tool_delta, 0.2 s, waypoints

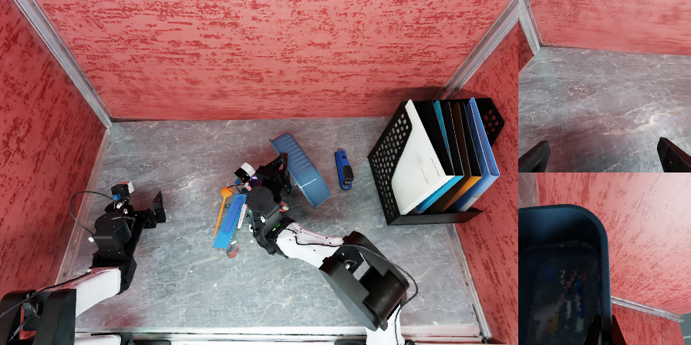R 74 664 407, 38 -3 92, -35 -93 12, 5. L -320 764 337, 0 34 94, 100 -8 3, 90. Camera 871, 1 88 48, 100 -1 0

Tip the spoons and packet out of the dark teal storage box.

R504487499502501496495 L500500500
